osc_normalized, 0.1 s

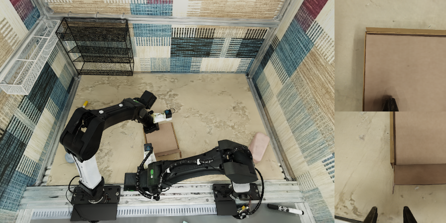R 96 77 92, 60 14 -79, 16 -99 -5, 30. L 295 47 66, 6 -43 -90, -98 -21 3, 0. Camera -163 27 882, 57 -3 -82, -2 -100 3

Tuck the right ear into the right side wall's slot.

[0.000, -0.002, 0.001, 0.000, 0.000, 0.000, 0.35, 0.000, 0.000, 0.000, 0.000, 0.000, 0.000, 1.00]
